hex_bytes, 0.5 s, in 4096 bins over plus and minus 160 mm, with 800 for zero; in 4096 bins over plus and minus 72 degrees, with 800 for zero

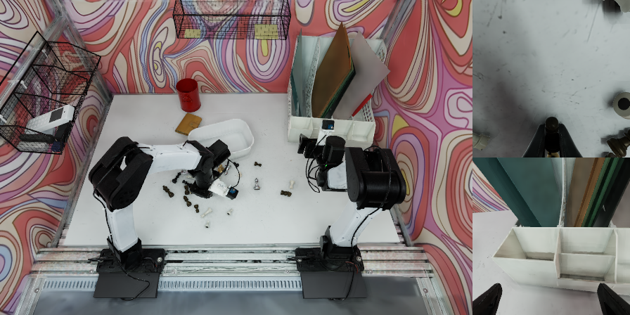R 276 782 610, -6 32 94, 99 11 3, 90. L -111 866 426, 0 100 0, -39 0 -92, 15. Camera 879, -1 83 56, 100 1 0

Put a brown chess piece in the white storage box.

80080080080080080000078A5C341280E8C3756E87
